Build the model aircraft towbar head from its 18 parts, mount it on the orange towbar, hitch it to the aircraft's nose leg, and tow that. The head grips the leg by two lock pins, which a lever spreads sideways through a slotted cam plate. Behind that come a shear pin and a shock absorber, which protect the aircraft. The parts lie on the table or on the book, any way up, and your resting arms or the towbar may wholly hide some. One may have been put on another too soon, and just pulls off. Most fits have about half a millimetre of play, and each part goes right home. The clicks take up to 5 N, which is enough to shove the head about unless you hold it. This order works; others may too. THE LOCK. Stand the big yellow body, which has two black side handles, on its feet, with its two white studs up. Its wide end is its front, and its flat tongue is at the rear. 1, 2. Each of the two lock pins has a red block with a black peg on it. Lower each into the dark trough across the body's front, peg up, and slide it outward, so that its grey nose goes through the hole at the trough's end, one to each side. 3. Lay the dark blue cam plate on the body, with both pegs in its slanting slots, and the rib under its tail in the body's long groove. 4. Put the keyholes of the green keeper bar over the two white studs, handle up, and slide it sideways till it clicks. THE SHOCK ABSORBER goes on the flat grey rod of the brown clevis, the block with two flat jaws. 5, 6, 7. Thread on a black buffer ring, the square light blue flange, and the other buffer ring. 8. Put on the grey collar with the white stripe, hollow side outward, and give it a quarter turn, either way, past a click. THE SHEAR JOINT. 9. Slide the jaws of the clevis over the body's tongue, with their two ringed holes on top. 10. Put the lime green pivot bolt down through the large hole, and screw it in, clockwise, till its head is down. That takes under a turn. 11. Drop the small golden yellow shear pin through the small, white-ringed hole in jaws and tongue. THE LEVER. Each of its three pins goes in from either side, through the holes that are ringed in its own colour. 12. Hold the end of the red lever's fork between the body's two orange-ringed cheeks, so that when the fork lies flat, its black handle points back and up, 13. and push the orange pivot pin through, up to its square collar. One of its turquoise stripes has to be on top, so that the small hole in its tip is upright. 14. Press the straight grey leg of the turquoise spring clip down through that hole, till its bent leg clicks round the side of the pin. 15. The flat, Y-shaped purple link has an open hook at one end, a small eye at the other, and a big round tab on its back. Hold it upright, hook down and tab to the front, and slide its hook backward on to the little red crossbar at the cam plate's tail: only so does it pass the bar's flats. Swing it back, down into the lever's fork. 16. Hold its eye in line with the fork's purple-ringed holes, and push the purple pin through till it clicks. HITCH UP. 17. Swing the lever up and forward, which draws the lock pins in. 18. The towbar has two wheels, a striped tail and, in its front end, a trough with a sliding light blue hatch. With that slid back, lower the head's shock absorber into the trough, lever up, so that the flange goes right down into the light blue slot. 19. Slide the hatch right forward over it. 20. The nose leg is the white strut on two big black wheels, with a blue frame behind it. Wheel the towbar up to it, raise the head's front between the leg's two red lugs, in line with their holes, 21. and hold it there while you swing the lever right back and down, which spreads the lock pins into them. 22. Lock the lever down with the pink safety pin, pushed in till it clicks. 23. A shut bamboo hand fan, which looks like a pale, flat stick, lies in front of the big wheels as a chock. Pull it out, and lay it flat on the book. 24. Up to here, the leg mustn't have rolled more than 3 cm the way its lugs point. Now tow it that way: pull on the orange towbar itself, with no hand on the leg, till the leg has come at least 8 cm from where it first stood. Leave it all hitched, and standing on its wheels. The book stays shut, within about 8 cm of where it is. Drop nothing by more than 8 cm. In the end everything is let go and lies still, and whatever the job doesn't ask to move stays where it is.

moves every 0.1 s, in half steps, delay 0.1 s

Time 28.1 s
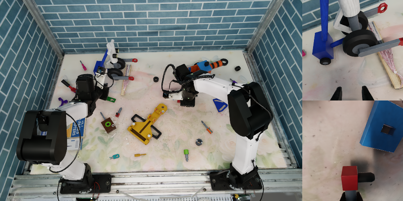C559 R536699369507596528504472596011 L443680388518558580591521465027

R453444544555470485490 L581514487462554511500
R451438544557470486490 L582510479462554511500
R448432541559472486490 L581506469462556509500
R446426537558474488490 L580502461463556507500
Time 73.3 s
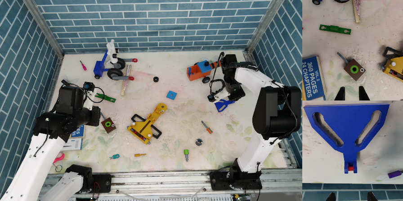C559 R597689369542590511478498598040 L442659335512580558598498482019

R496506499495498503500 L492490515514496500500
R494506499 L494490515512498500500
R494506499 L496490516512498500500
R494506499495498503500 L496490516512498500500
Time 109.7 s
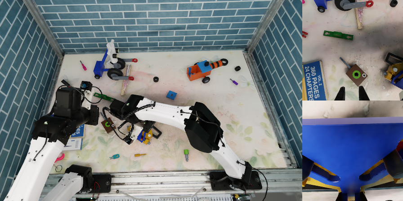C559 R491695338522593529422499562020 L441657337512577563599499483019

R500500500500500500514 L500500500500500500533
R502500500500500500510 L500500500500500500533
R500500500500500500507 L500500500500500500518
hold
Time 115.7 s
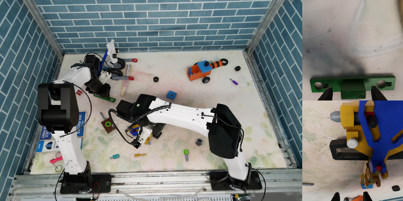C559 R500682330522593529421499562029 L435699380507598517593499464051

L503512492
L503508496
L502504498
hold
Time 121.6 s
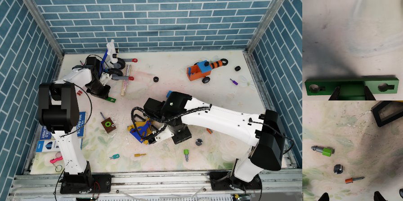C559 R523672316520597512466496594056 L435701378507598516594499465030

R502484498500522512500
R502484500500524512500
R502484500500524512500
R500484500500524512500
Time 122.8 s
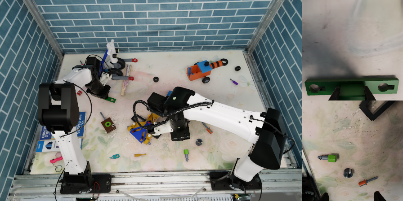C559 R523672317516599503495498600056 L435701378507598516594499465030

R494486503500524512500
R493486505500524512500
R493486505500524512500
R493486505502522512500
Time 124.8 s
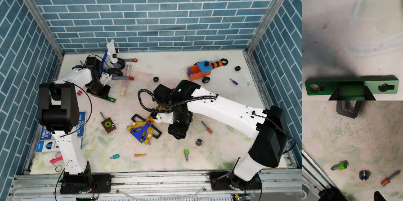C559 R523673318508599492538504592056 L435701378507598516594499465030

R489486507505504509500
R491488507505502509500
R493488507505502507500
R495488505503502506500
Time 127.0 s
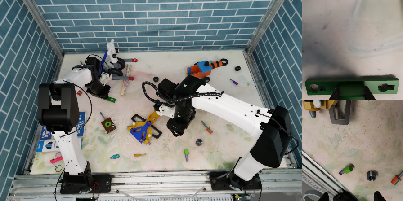C559 R523671320499599489559509580056 L435701379507598516594499465030

R495502505495520503500
R493502505495520503500
R493504505495520503500
R493504505495520503500
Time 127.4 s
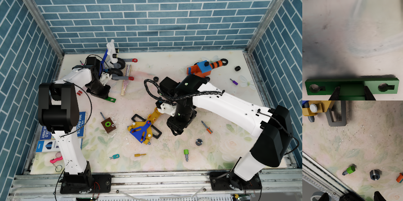C559 R523671321497599487567512573056 L435701379507598516594499465030

R493504505496520501500
R495504505496518501500
R495504505494518501500
R493504505494520501500
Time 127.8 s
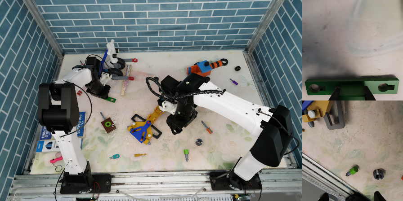C559 R523670321494599485574514566056 L435701379507598516594499465030

R493504505494520501500
R493504505494518501500
R493506505494520501500
R493506507494520501500
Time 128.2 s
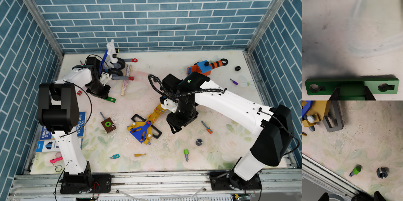C559 R522670322492598484579516558056 L435701379507598516594499465030

R493506507494520501500
R493506507494518501500
R493506507494520501500
R493506507494520501500
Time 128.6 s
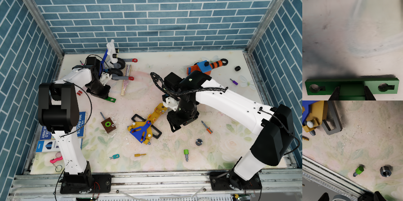C559 R522670322489598482584519550056 L435701379507598516594499465030

R493506507494520501500
R493506507494518501500
R493506507494518501500
R493506507492520501500
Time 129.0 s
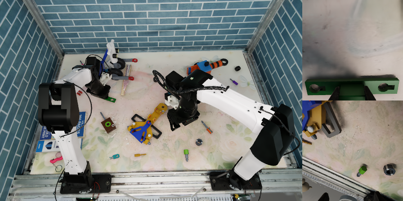C559 R522670323486597481589521542056 L435701379507598516594499465030

R493506507492520501500
R493508507492520501500
R493508509492520501500
R493508509492522501500
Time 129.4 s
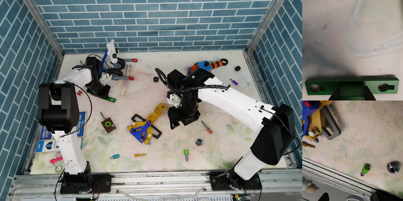C559 R522669323483596479592523532056 L435701379507598516594499465030

R492508511490528501500
R492506513488534500500
R492506515484540502500
R490506515482544501500
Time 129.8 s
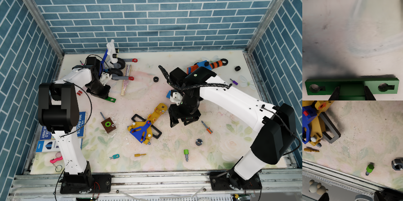C559 R522669325479595478595525518056 L435701379507598516594499465030

R490506517480548501500
R488506516477550503500
R487506518477552503500
R487506520475552503500
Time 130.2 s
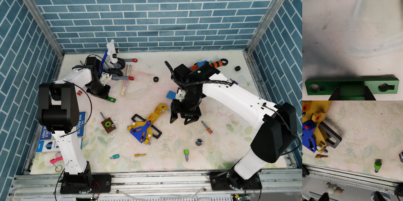C559 R522668327472593476596527492056 L435701379507598516594499465030

R484508524474552500500
R482508528472552500500
R477512531472548498500
R477514531472544496500
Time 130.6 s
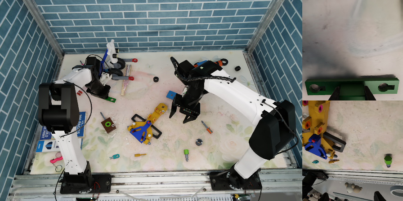C559 R521667331465590474590525465056 L435701379507598516594499465030

R475518531474536496500 L504478499
R476520529477530495500 L508456497
R481520524480522495500 L526436486500504500490
R483520518484516496500 L542422478502506500490
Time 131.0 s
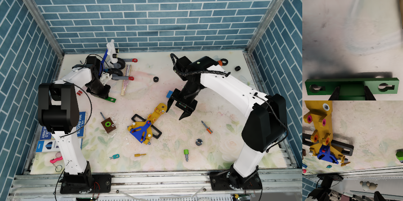C559 R518668336461588472583521449056 L436697378507598516593499464030

R488520514486512496500 L547428468500506500490
R486522514489510494500 L553442457496506501490
R482526516489508494500 L551456451494506501490
R482528514489506494500 L552464447494506503490
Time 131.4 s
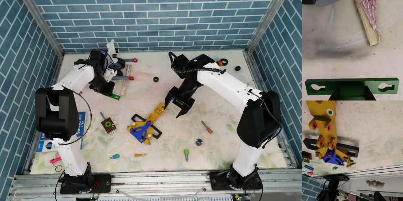C559 R516669338460587471580519443056 L446686373509598517591499459030

R482528514487504494500 L551470440495506503490
R482530512489504494500 L550476432495506503490
R482530512489504492500 L544486429493506505490
R483532508487504492500 L543488427493506505490
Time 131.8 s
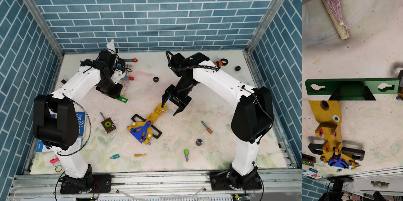C559 R513671341460587470579516441056 L457680364511598517588499453030

R482532510489502492500 L541490427493506505490
R485532506487502492500 L537492426495506505490
R485534504487500492500 L533492424495506505490
R485534504487500490500 L529494421495506505490
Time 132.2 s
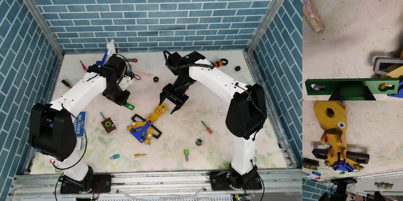C559 R511674345460586469577514438056 L466676352512598516584498446030

R486536502487500490500 L525496423495504505490
R484538500487498490500 L523498420495506507490
R484540498487498490500 L524500418497506508490
R482540497487498490500 L521504422497506508490
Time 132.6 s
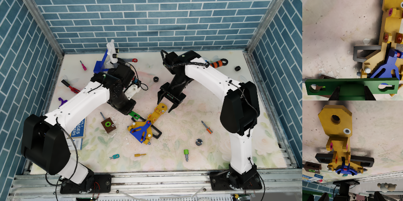C559 R509677348461586468577512437056 L473674339513598515580498440030

R482542496487498490500 L528516427497506508490
R482544496488498488500 L535526436497504508490
R484542496490496488500 L536532446497502508490
R486544496490496488500 L536540471
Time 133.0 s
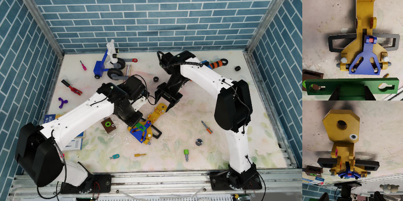C559 R506679350462586466577509437056 L479676328512599512576498435030

R489542494490496488500 L533540495501494504490
R491542493490498488500 L529542508501492504490
R493540491490498488500 L525548512501494506490
R496536487490498488500 L515542510499494506490
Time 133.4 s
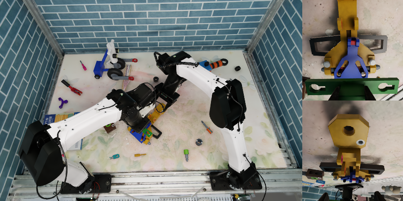C559 R504682351463586465577508437056 L485679327513598513577498436030

R495536489491496489500 L505540509501496506490
R495538489491496489500 L499538508499496506490
R493540489490496488500 L495542503499498508490
R493542489490496488500 L495542503499498508490
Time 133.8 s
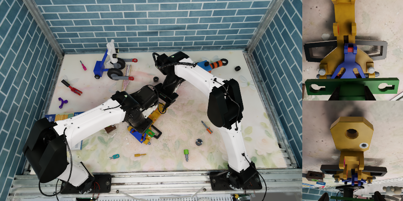C559 R503684352463586464577507437056 L486682327513598513578498437030

R495542489490496488500 L495542503499498508490
R495540489490496488500 L495540503499498508490
R498536488491498489500 L495536505499498508490
R500532486491498489500 L494530503499498508490
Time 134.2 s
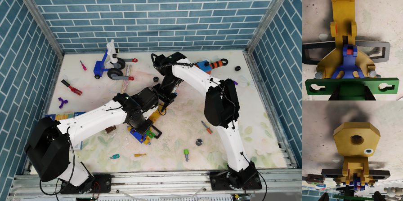C559 R502686353464586463577505437056 L487685327513598513578498437030

R503528482491496489500 L494526503499498508490
R503528482493496489500 L492524503499498508490
R502528484493496489500 L492524501499498508490
R502530484493496489500 L490526501499498508490
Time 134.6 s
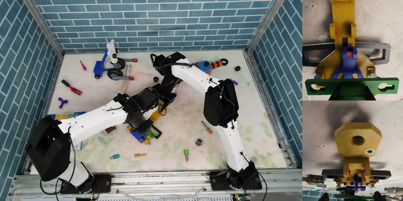C559 R502686353465586463577505437056 L487685328514598514578498437030

R504528486493496491500 L492522501499498508490
R505518491495498493500 L494512501
R505506497 L498504502
hold
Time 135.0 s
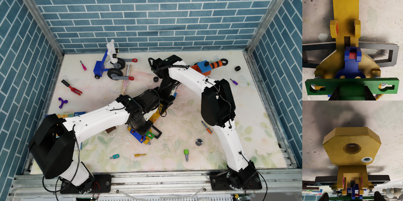C559 R502690351469586460578499438056 L486688328510599513578500438030

hold
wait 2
R496516497
R493530493
R491542491
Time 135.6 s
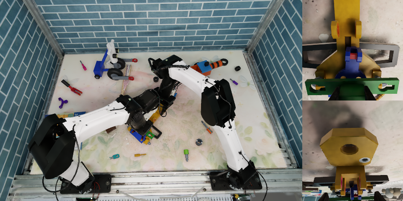C559 R502691350469586459578499438056 L486688328510599514578500438030

R489538492
R486530498
R486526500505502505500
R490526501
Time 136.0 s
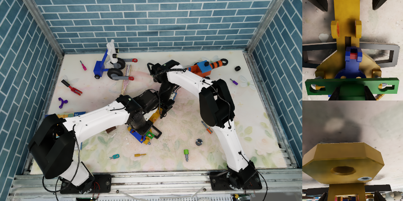C559 R502697348470586459579497438056 L486688328510599513578500438030

R490518501
R490512503
R490512501
R490516497
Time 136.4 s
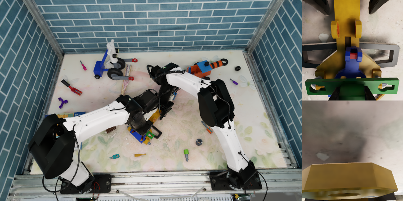C559 R501699348470586459578498438056 L486688328510599513578500438030

R490514497
R492510499
R494506499
R496504499
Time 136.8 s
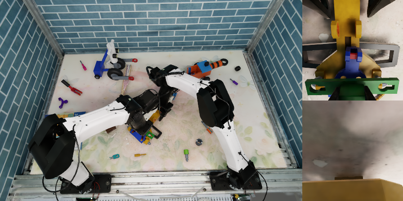C559 R500701348470586460578499438056 L486688328510599513578500438030

R496504499
R496502499
R496502499
hold
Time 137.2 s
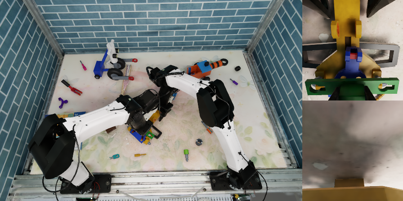C559 R500701348470586460578499438056 L486688328510599513578500438030

R496496499
R496494499
R496494499
R496492499
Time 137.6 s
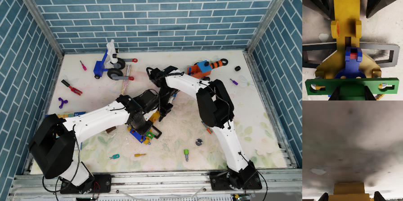C559 R500702348469586460578499438056 L486688328510599513578500438030

R498492500
R498492500
R498494500
R500494500
R500494500
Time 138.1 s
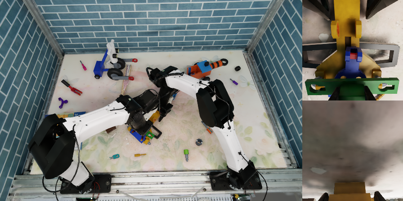C559 R500701348469586460578500438056 L486688328510599513578500438030

R500494500
R500494502
hold
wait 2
R500500500500500500464
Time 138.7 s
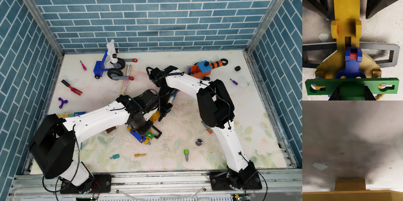C559 R500701348468586460578500438048 L486688328510599513578500438030

R500500500500500500464
R500500500500500500480
R500500500500500500488
R500500500500500500488
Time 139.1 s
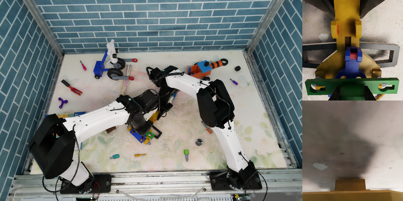C559 R500701348468586460578500438034 L486688328510599513578500438030

R500500500500500500488
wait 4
R500500500500500500514
R500500500500500500511
R500500500500500500508
hold
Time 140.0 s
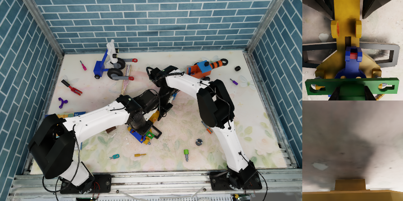C559 R500701348468586460578500438045 L486688328510599513578500438030

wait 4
R505484505 L495498493
R510466512 L488496484
R512452512 L483494475
R512442512 L480490473
R518442504 L478490471
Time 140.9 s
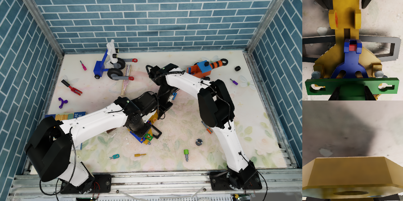C559 R499695348468586461578500438044 L483688324510599513578500437030

R523442497 L474492468
R522434485498502498500 L469494461
R518426472 L465496459
R493442461503506494500 L467498463
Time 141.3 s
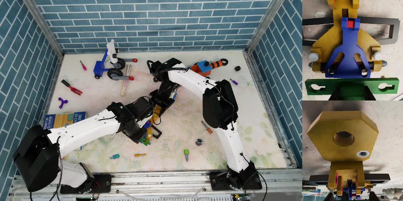C559 R501687347468586461578501438044 L479687318511599513578500437030

R474466456503510492500 L474498472
R464494453501510490500 L480500481
R465512463504510488500 L484502486
R478518485503512490500 L489502490
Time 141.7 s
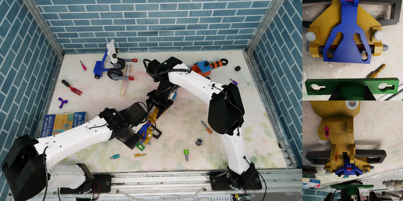C559 R496680338468587462577500436044 L475687314511599513578500437030

R488522502507512493500 L491500493
R493524509507510495500 L493500495
R495528509506506497500 L491500495
R493528507506504497500 L491500495
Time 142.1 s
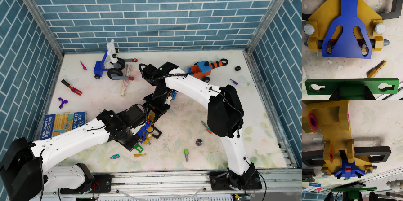C559 R494683337468588464574499432044 L474687312511599513578500437030

R493526505506502497500 L493500495
R493526507506502497500 L493500495
R495526507506502497500 L493502495
R497522508506502497500 L494500497
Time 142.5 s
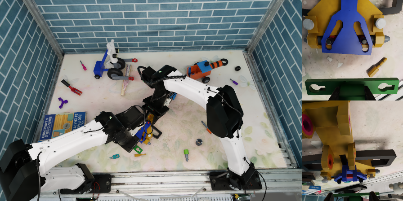C559 R493686336468588464573499432044 L473687311511599513578500437030

R499518508506502497500
R501512508506502497500
R501510508506502497500
R501508508
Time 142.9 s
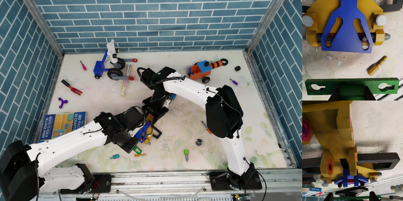C559 R493687336468588465573499431044 L473687311511599513578500438030

R501508508
R501506506
R501506504
R502504502
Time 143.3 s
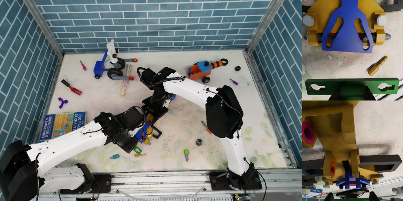C559 R493687337468589467572500431044 L473687311510599513578500438030

hold
hold
hold
R499510496
R497516494502498498500
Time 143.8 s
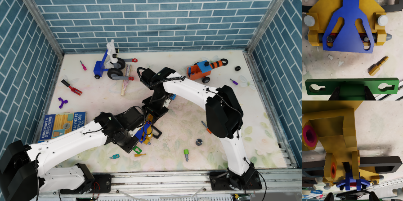C559 R493688337469589467572500431044 L473687311510599513578500438030

R495520493
R494512497
R494512501
R496514501502500498500
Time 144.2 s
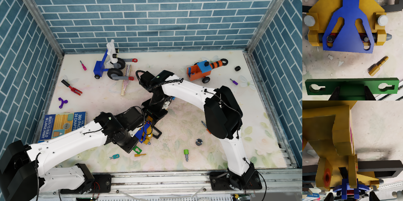C559 R493691336470590468573500432044 L473687311510599513578500438030

R496518499
R496520497503500496500
R498518498
R498514500
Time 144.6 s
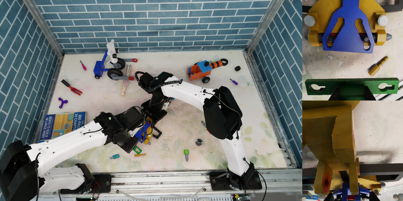C559 R492692335471591469573500432044 L473687311510599513578500438030

R498508502
R500508502
R500508500
R500508500
R500508500
R500508500
R500508500
R500508500
R502508500
R500506500
R500506500
R500506500
